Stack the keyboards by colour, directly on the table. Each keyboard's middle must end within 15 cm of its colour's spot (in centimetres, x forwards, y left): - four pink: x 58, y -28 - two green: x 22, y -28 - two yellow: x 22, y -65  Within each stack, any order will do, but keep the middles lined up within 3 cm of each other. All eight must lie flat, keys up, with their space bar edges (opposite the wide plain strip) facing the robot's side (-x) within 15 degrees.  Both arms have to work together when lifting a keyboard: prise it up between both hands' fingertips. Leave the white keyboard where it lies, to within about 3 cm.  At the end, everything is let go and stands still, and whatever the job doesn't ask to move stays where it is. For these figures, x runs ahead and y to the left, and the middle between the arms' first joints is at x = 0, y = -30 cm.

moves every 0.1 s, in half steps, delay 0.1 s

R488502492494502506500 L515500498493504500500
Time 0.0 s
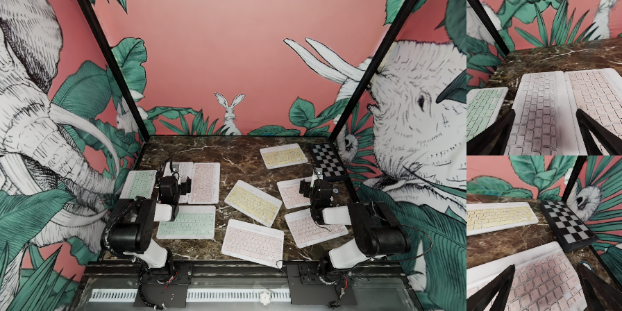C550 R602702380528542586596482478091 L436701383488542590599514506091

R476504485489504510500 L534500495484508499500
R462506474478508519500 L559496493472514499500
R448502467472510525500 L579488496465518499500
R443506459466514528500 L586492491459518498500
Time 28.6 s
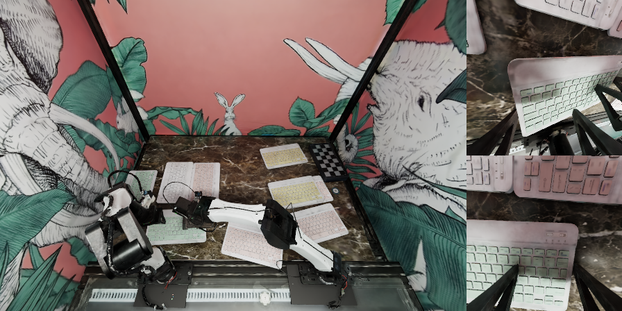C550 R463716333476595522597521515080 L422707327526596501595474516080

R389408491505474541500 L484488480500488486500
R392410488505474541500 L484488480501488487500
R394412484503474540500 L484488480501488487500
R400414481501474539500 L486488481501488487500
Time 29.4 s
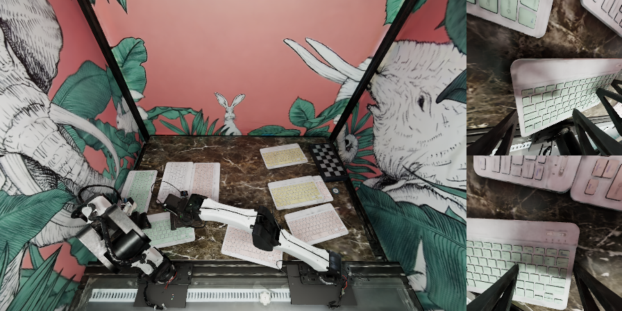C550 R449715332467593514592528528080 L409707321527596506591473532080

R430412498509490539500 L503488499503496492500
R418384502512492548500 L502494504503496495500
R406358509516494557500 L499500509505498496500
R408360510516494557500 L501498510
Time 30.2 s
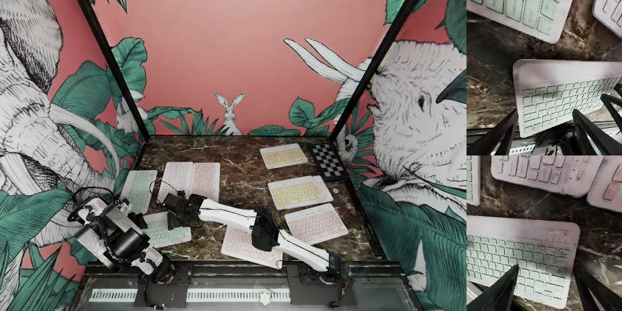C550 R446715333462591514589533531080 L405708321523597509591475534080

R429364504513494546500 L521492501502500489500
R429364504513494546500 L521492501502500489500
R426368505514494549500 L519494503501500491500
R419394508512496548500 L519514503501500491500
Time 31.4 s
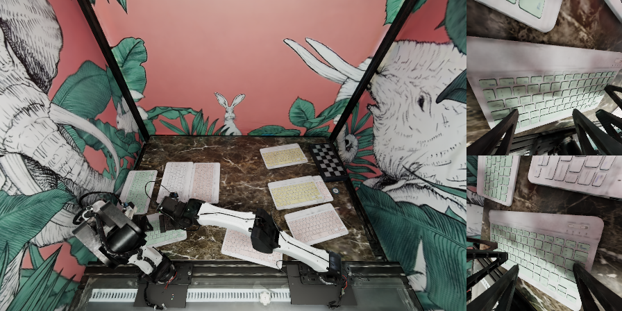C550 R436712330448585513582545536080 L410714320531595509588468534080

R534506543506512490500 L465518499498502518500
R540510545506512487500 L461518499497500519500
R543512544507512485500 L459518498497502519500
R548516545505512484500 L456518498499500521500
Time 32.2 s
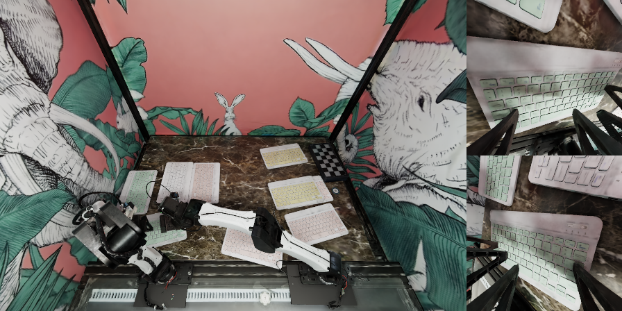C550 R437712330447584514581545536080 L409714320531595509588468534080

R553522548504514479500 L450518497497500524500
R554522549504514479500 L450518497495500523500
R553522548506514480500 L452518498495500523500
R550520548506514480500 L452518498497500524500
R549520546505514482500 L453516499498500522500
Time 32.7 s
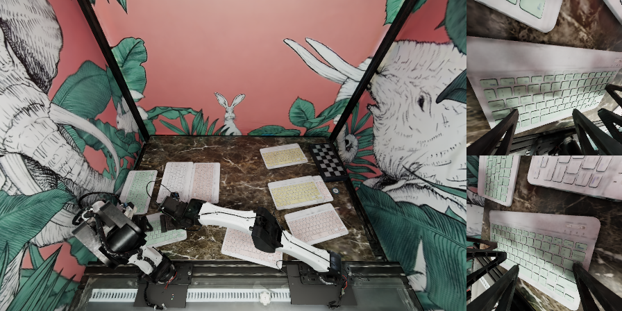C550 R437712330448584514582545536080 L409714320531595510588467534080

R541518536504510483500 L454516497496500521500
R528516520503506488500 L454516497496500521500
R508504503 L454516497496500521500
R497502493 L453516499498500522500
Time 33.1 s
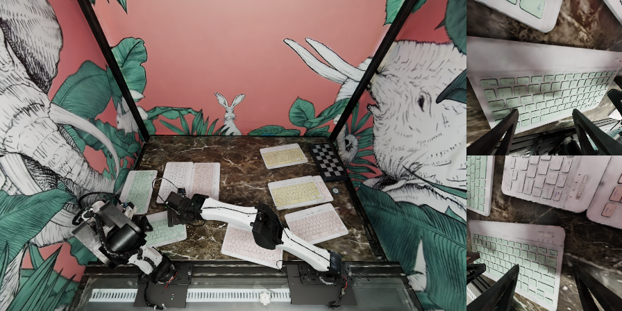C550 R444714337456588518588537531079 L409714320531595510588467534080

R495500492 L453516499498500522500
R494500494 L453516499498500522500
R495500497 L454516497496500521500
R495500497 L454516497496500521500
R495500497 L454516497496500521500
R497500498 L456516498496500521500
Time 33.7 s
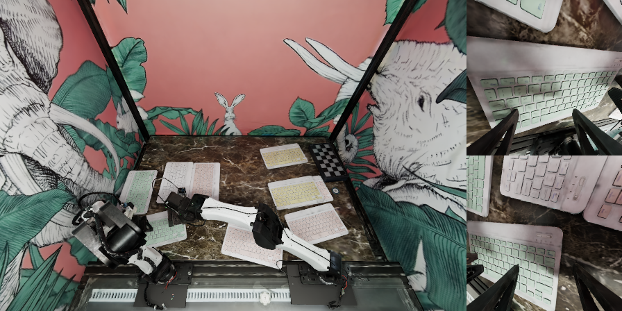C550 R445714337457588519588536531079 L409714320531595510588467534080

R495500497 L456516498496500521500
R493500496 L456516498496500521500
R500500500500500500500 L500500500500500500500
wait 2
L496502500
L496502500
L496502500
L496502500
L496502500
L496502500
R504490500499500502500 L468502491495502511500
R508480503500498504500 L441504484492502521500
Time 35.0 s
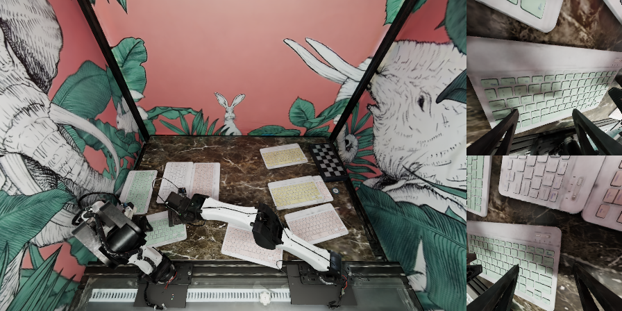C550 R445714337458589519588535531079 L409714320531594510588467534080

R512470503 L440492486493502522500
R518458502499500502500 L448478493496502521500
R522450502499498502500 L479464522501504517493
R530442505500496500500 L505454548506506513493
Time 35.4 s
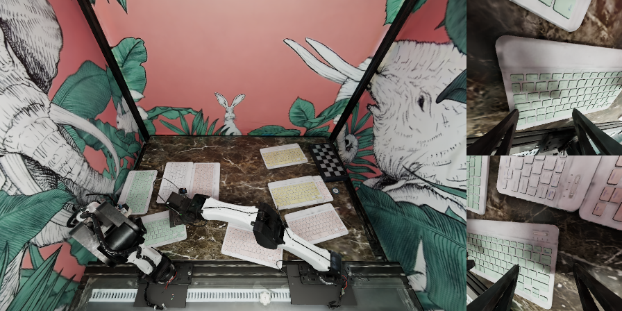C550 R446715336459589519588534532079 L403713318525597506590475535079

R538438508502494501500 L528456568507508512488
R537434512504492505500 L540456578508504510492
R537432516505492508500 L543460582509500508495
R517434518506494513500 L530468562507494507500
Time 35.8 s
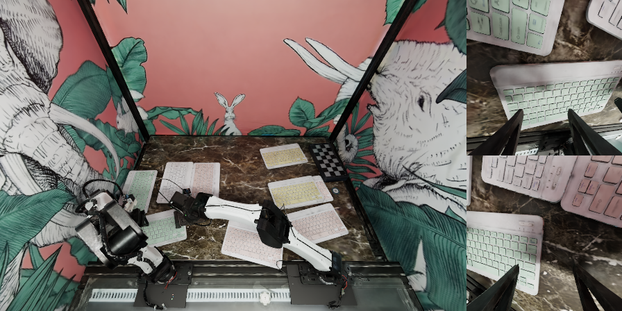C550 R454714336465592517590528534079 L407710327520598505594479527066

R510432518506494516500 L529470566510494506491
R512432515508492514500 L531472574513494509492
R522432514507490512500 L536472592515498510495
R512432515506494513500 L524474574513496509500
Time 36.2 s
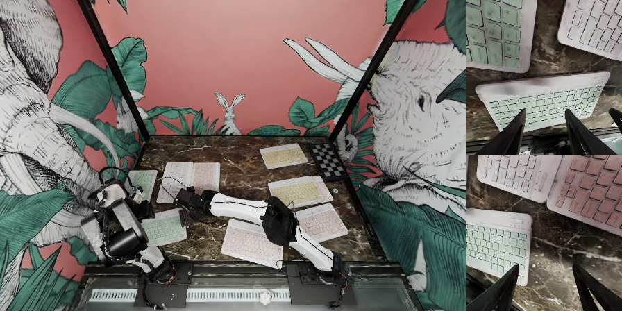C550 R460712337466593517589525538079 L413708335518598506595481524058

R513430517506494516500 L523478576515494507492
R516434515506492513500 L526484578513496506492
R526438514505492510500 L536486592512500508495
R513438513506494513500 L526486574512498508500
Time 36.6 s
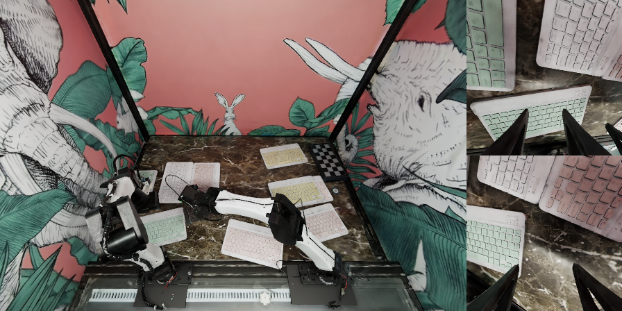C550 R464708338467593518588524541079 L418707345515598509596483521050

R517440514506492513500 L524484574513496509491
R520440513506492513500 L526484578513496509492
R527440513505490510500 L533486593512498510495
R515442514506494513500 L527486577512498508500
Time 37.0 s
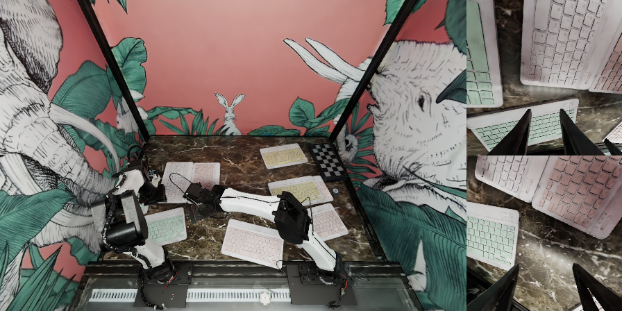C550 R470706339468593518587521544079 L423707355513599510597485518042

R516442512506492513500 L525486575513498509492
R521446511505492510500 L529486578513498509492
R529446511505490510500 L536486592513500509495
R519446512504494512500 L530486576513500506500
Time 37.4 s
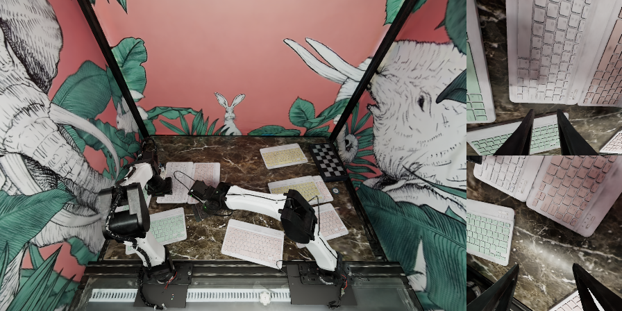C550 R474704341469593519586519548079 L428707365510599512598488515035

R521446511505494510500 L528488575515498507492
R522448510505492510500 L532488577513500509492
R532450509506490509500 L539490591513502509495
R522452510505492510500 L534488576513502506500
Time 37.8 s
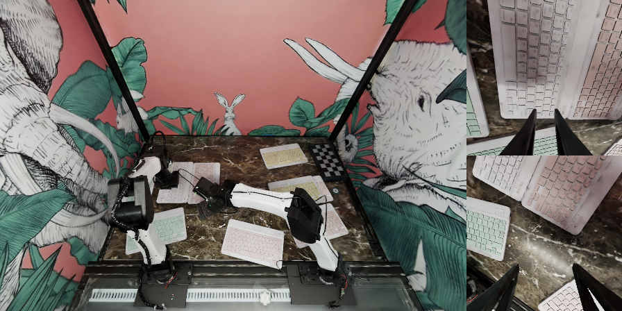C550 R479702342469593519584517551079 L433708375508599514599490512027

R521450511505494510500 L533488575513500506491
R521454508505492510500 L534488576515500507491
R529456507505492508500 L541490592515500510495
R519458507504494509500 L536492570513500506500
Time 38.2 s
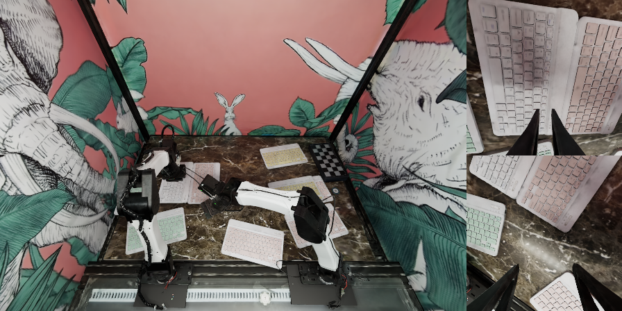C550 R484700343470593520583515554079 L439708385506598517599492509018

R515456507502496511500 L536492570513500506492
R512460503502496511500 L535492575512500508492
R516462501502494508500 L541492592513502509495
R511462502502496511500 L536492570510502506500
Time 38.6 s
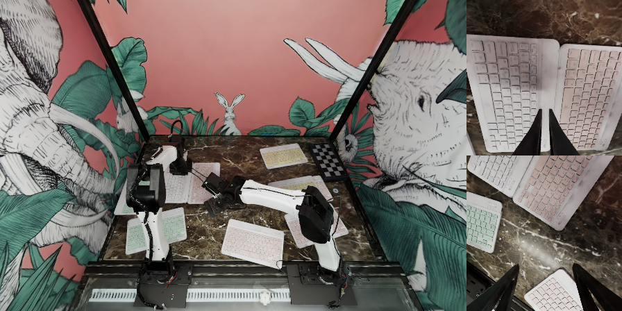C550 R487698344470593520582514556079 L444710396504598521600495506011

R505464503502498511500 L536494556508502505500
R502466501502498511500 L530494550508500505500
R497468501501498513500 L530494557508500505500
R497468501501500513500 L528496553508500505500
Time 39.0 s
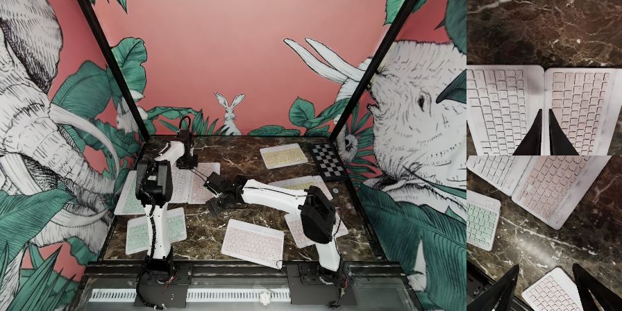C550 R488698344471593520581513557079 L449711405502597523600497503010

R497466501501500513500 L527494539507500504500
R495466504501500513500 L525492532507500504490
R492476505501500510500 L519490529508498503490
R493492503 L518490531508498503500
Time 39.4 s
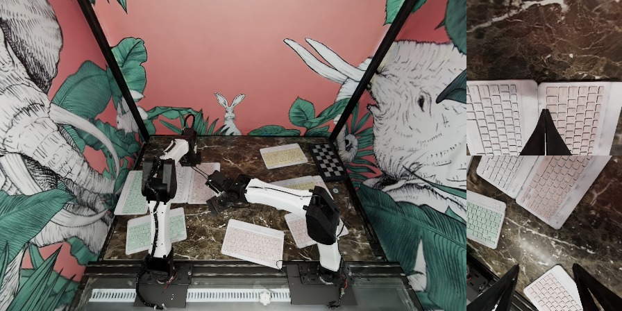C550 R488694344467592521581516557079 L451712410500597524600499501001

R497504501 L518492528506498502500
R498506499 L519494529506500502500
R498506499 L521494527506500502500
R500506500 L518492523506500502500
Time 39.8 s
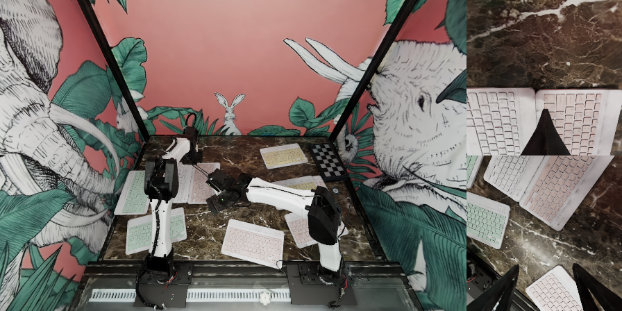C550 R488693344465591520580518557079 L452713413500597525600500501000

R500506500 L517490518506498502500
R500506500 L515488514506498502500
R500506500 L513488513506498502500
R500506500 L513488513506498502500
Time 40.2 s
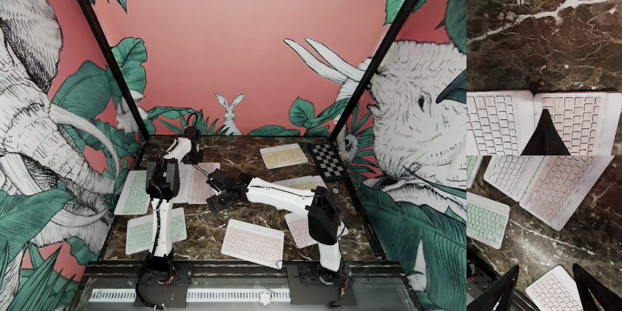C550 R488693344465591520580518557079 L453713413500597525600500500000

R500506500 L512488515506498502500
R500506500 L511490512
R500506500 L507494507
R500506500
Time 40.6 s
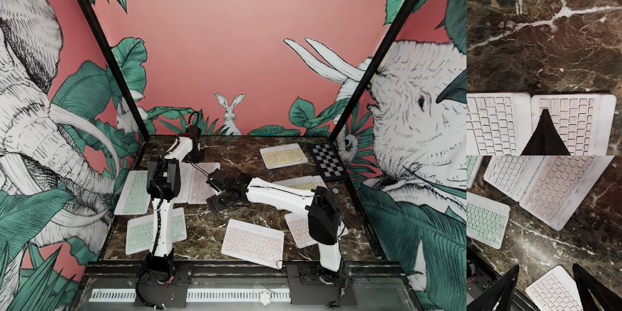C550 R488693344465591520580518557079 L455712415499596527600501500000

R500506500
R500506500
R500504500
hold
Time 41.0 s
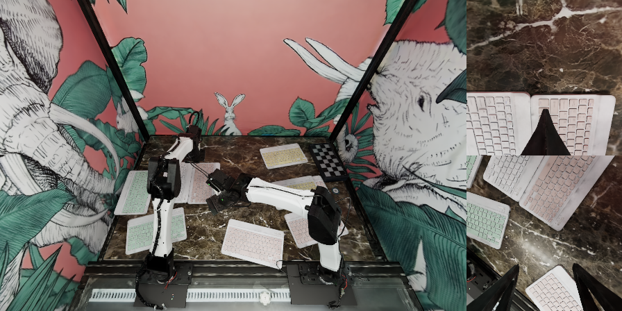C550 R488693344465592520580518557079 L455712415499596527600501501000

hold
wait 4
L500504504498500499500
L499506509496502500500
L499508516
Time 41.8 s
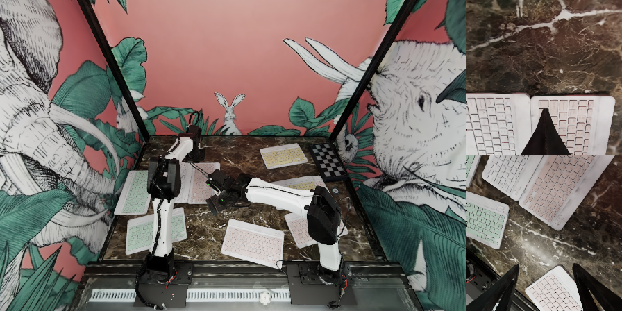C550 R488694344466592520580518557079 L455712416499596528600501501000

L500506514
L500506512493502500500
L500504512493502500500
L501504517496502500500
